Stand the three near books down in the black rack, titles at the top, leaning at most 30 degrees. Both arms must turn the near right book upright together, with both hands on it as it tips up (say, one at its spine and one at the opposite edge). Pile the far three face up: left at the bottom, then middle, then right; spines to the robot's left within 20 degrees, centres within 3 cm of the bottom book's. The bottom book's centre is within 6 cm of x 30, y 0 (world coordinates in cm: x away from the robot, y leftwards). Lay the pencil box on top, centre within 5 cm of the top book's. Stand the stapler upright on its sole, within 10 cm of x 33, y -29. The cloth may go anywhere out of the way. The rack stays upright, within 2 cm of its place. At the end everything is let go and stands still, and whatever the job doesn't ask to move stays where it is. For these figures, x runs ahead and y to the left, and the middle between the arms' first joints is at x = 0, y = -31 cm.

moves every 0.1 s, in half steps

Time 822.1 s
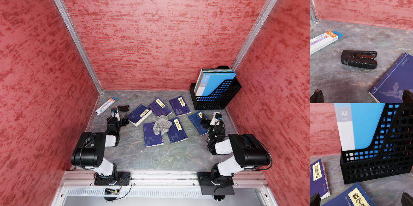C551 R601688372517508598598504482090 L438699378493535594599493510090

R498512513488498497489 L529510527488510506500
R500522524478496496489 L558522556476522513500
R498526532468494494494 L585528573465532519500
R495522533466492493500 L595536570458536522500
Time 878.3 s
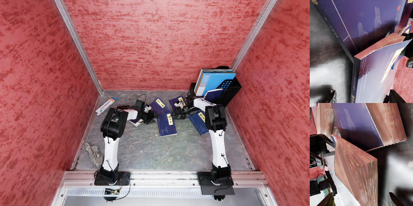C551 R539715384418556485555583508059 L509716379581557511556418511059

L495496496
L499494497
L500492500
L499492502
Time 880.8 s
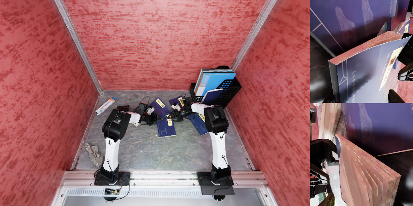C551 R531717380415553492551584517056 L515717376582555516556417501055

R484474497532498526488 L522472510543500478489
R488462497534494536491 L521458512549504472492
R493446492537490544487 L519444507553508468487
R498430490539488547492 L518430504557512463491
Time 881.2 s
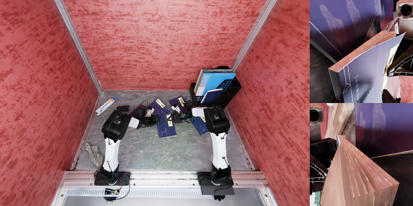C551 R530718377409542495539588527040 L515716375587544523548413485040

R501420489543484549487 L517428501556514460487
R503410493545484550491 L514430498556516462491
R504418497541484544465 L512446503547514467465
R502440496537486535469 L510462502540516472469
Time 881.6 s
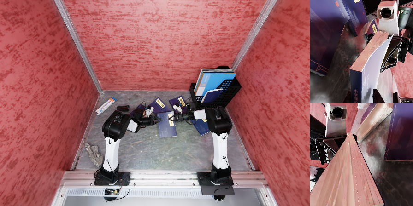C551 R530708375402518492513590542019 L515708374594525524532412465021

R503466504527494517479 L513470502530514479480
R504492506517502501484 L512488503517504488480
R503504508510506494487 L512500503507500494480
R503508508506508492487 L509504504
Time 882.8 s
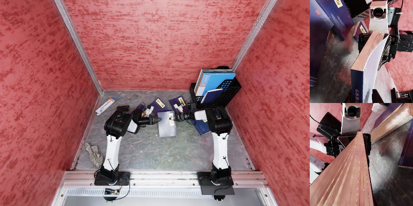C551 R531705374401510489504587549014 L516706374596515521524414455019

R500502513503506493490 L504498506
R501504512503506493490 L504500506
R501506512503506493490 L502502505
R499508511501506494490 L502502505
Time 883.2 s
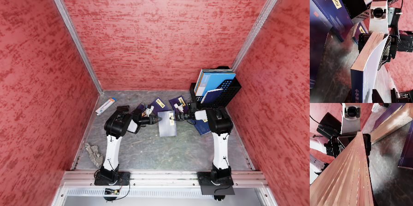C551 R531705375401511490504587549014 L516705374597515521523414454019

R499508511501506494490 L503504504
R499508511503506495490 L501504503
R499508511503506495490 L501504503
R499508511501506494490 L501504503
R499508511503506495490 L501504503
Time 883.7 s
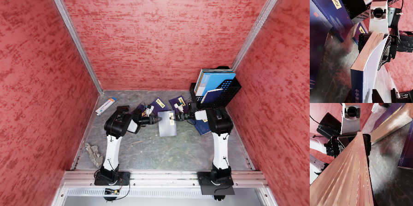C551 R531705375401511490504587550014 L516705374597515522523414454019

R499508511501506494490 L501504503
R499508511501506494490 L501504503
R500496509511508496490 L501492503508500502490
R500486509519510498490 L500480504517502501490
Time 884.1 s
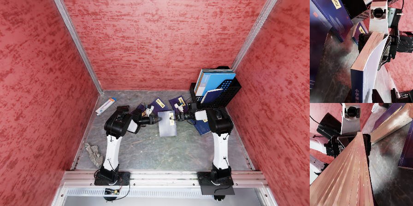C551 R531704374401511491505586550014 L517705374597515521523415453019

R501462507535512501490 L500458504534508503490
R498442510549514503490 L497438507547512503490
R496426509561516507490 L495422506556516502490
R493416510565514508490 L493412506564518501490
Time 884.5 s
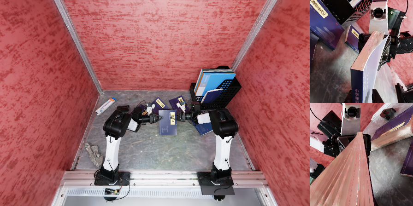C551 R532698374401511500508575566014 L518699374598511517519426436019

R492412507566512509490 L491408505564520500490
R491410505568512510490 L488408501565522498490
R489410499569510508490 L489408495565526498490
R491410496568508506490 L488410492565528498490
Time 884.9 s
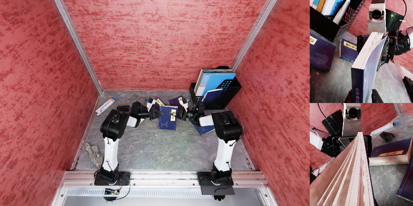C551 R532687375401507511513552584014 L518687377599505511512448415019

R490410493569506504490 L489410490565530498490
R490412489570504502490 L489414486567530499490
R490416484569502499490 L487418481565532498490
R490418480568500497490 L487424476563532497490
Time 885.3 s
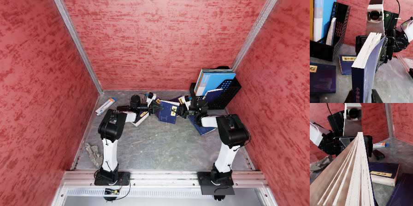C551 R532675376402503520520523595014 L518674379600501502502477403018

R490442480550496497490 L488448474547528498490
R490468480532492498490 L487474472529522500490
R490488480516490499490 L486496473513516502490
R489496481509490500490 L488504474505514503490
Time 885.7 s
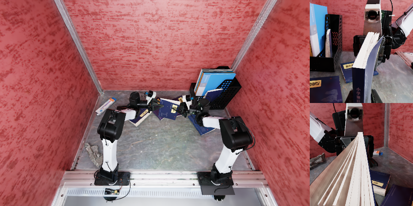C551 R532670375403501522522509597014 L518668379600499497497492400017

R491496482506490501490 L487504476503512504490
R491496482506490501490 L489504477503512504490
R492494485504490500490 L490502480503510504490
R495494487504492500490 L492502483501508503490
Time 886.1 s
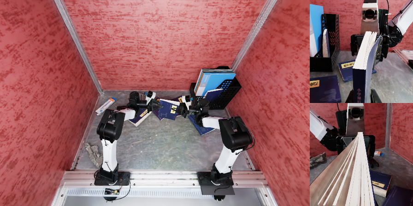C551 R531670374402501521521507598014 L517668377600500493493494400016

R498496490502492501490 L495504487
R499496493 L497502492
R501496498 L499502497
hold
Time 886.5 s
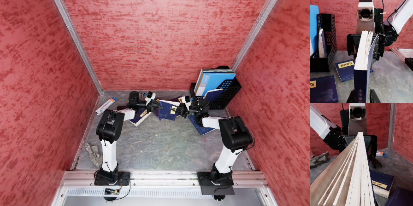C551 R531669373402501518518506598014 L516668375600501491491495401014

L501504503
L500504504
L501504503
L501504503
L501504503
L500504504
L500504504
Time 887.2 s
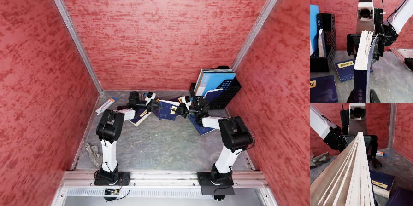C551 R531669373402501518518506598014 L516668375600501491491494401014

L501504503
L500504504498498499540
L500502504500498500540
L499502502500500500536
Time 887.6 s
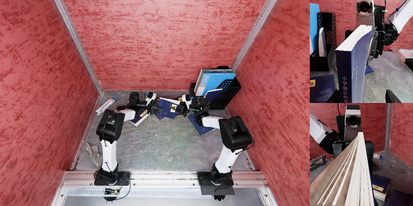C551 R531667375402499521521504598014 L517669375600501492492493401053

R498514486497494496490 L496498505501500498508
R498522481495492496490 L494498504
R498522481495492496490 L494498504
R499520484495494497490 L495500502
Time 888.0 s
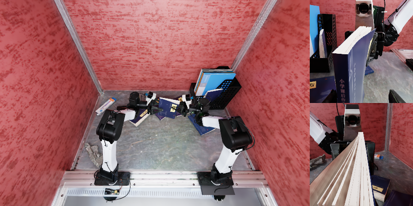C551 R531667375402499520520505598014 L517668375600500492492494400058

R500518487496494498490 L497502501
R500512491 L497504501
R500506496
R483490499501516498490 L472500502
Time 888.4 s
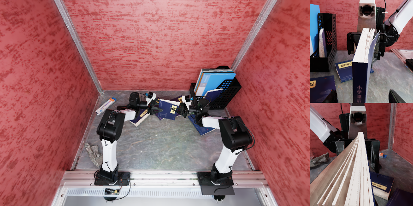C551 R531669373402500518518506598014 L517669375600500492492493401058

R467476500503536499490 L447498504
R463460503504552500490 L427498505
R473436511513562502490 L420498502
R499432530514572502490 L445490500501494503500
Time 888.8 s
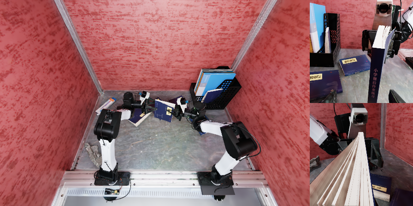C551 R523666369406502534534505594014 L506669378600500494494493400058

R518440542512578503490 L471482502500486504500
R539450547509584504490 L487480498498480508500
R554454550509586504490 L489474499502474510500
R568454548509586504490 L486484498502470514500
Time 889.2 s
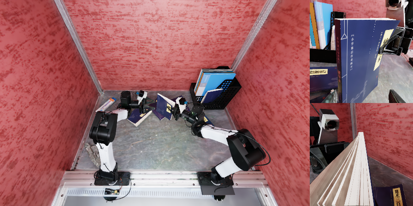C551 R525663373423503564564502577014 L503667378600503502502491400058

R582452547509588504490 L481500498500468520500
R600454545507590503490 L477512493500470524500
R612458540507592503490 L471518486500472529500
R624466532505594503490 L467526476498474532500
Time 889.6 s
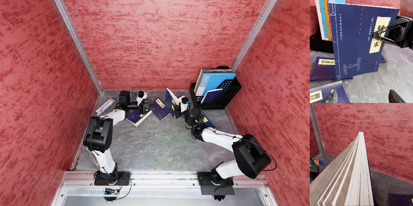C551 R535661379454504589589500546014 L501668377598513516517491402058

R631474527504596500490 L463534465496476536500
R638478517504596500490 L460540454497480539500
R644474509504596500490 L457544446496484540500
R645464493508596502490 L456546435496490545500
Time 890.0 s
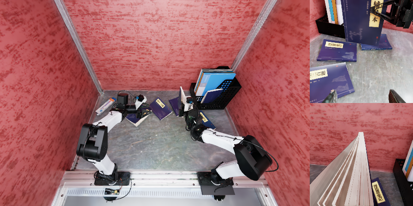C551 R552663382495508600600495506014 L495673372592530525528493404058

R643452484512596503490 L454548425494494546500
R635436471516594508490 L452550411493500548500
R633422463520594509490 L448554400490502549500
R635422482520596509490 L445554388490508549500
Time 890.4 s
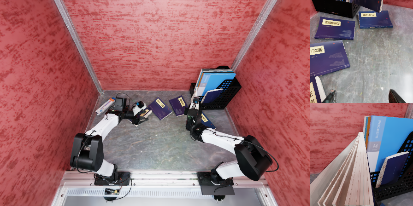C551 R570661380536506593593491464014 L489679361583549525531497405058

R639430502520596509490 L444552380488512549500
R634450535516594508490 L457538409490512535500
R626474555511592505490 L472526438492510523500
R591484574509578504490 L485516462494506513500
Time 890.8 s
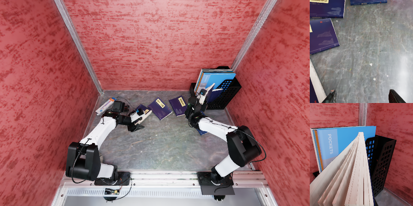C551 R588655389573502569568492428014 L484683351575563520527499404058

R563482583511566505490 L490510473497504507500
R541480586511552505490 L495504478
R534480587509544504490 L496500480
R559484577507542503490 L499496484
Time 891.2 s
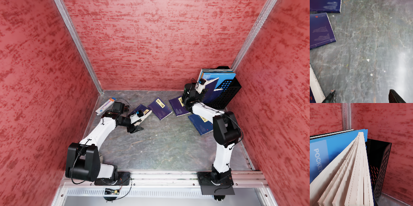C551 R594654406587501549549495413014 L483684348574565519526498404058

R586488572508542502490 L500494491
R610504552504540500490 L500498496
R620516541502538501490
R594552527505528503490
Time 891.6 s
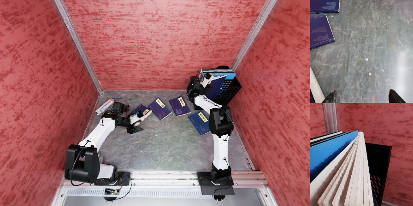C551 R611656417595500532532495405014 L483684347574565518526498403058

R564582519512522503490
R528592507512514503490
R508588502513508502490
R500574496514506502490
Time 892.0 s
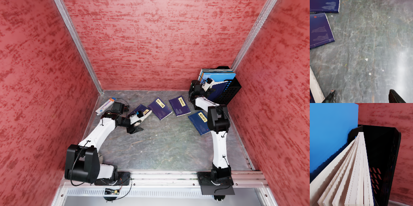C551 R617670419596501527527495404014 L483684347574565518526498403058

R501564494517506501490
R501584498508504502490
R502606501
R499612506489498499490
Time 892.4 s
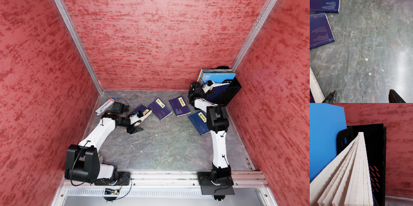C551 R617671417598499521521508403014 L483684347574565518526498403058

R498616513481494498490
R498622514475494497490
R499628517473492496490
R499628517473492496490
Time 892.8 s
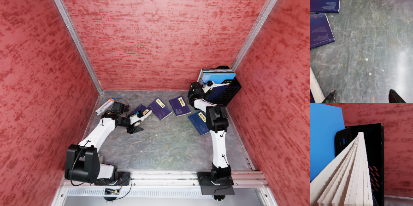C551 R617671416598499520520510403014 L483684347574565519526498403058

R499626517473492496490
R498626519473492496490
R498626519473490496490
R498626519473490496490
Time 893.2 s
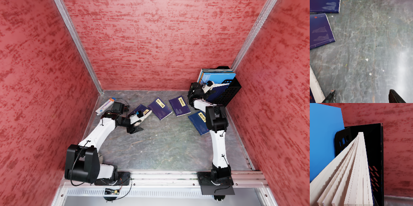C551 R617671416598499520520510402014 L483684348574565519526498403058

R496626518473490496490
R496626518472490498490
R496626518472490498490
R498626519472490498490
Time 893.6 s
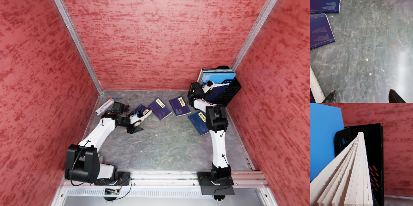C551 R617671416598499519520510402014 L483684348574565519526498403058

R498628519473490496490
R499628517473490496490
R498626519473490496490
R498626519472490498490
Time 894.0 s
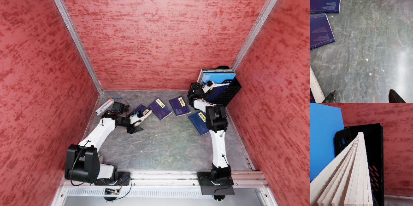C551 R617671416598499519519510402014 L483684348574565519526498403058

R500500500500500500490
hold
hold
R499506502
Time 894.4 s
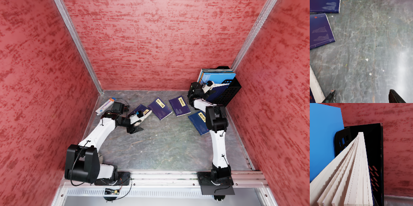C551 R617671416598499519519510402014 L483684348574565519526498403058

R499506502
R498502499496496500490
R500496496496492500490
R499492493493490501490
